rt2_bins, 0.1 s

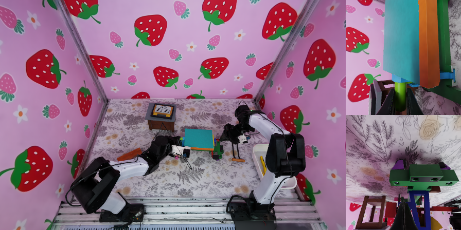R 341 -213 97, 4 50 -86, -100 8 0, 0. L 322 34 138, 72 -58 -38, -45 3 -89, 15. Camera -122 61 885, 64 0 -77, -1 -100 -1

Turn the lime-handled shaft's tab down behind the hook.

0 128 128 128 128 128 128 255 129 128 129 128 128 128 175
